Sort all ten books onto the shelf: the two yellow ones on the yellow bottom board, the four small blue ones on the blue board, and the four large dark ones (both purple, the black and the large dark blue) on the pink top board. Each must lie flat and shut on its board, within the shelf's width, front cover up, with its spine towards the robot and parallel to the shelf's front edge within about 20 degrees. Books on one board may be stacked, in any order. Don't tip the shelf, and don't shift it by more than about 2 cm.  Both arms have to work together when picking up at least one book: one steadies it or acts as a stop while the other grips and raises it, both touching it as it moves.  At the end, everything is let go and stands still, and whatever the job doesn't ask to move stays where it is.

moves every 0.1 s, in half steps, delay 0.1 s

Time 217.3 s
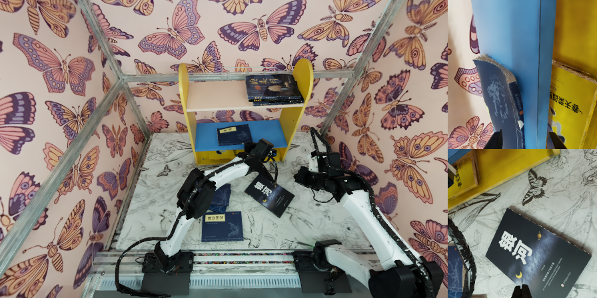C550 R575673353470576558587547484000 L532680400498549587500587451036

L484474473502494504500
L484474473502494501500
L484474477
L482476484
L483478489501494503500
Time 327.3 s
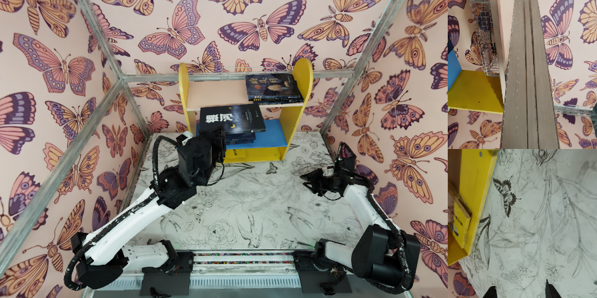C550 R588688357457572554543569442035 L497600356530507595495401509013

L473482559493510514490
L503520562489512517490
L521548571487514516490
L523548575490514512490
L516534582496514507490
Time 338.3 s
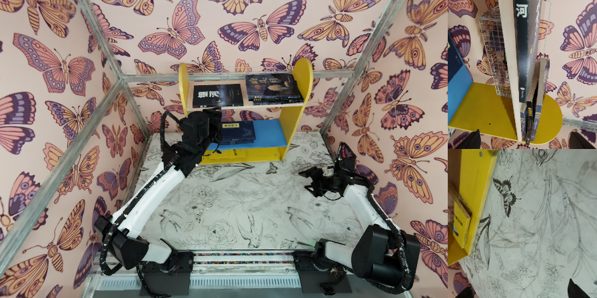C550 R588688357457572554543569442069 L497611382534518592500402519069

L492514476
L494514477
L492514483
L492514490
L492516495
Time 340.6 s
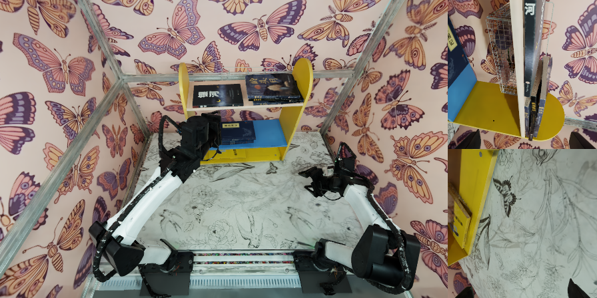C550 R588688357457572554543569442069 L496613378533519593501402520069

done
